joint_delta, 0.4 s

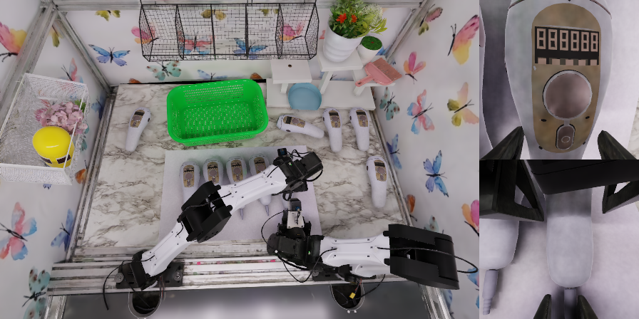R joints 76 78 17 -8 52 63, 173 -148 24, 81 3 -58, 3 -100 0, 22. L joints -61 139 121 -57 -7 -66, 271 -152 46, 24 -17 -96, 6 -98 19, 70. Camera -39 40 894, 44 -3 -90, -3 -100 2

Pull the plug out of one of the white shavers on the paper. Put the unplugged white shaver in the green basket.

R495504484522499491495 L500499472532490497493
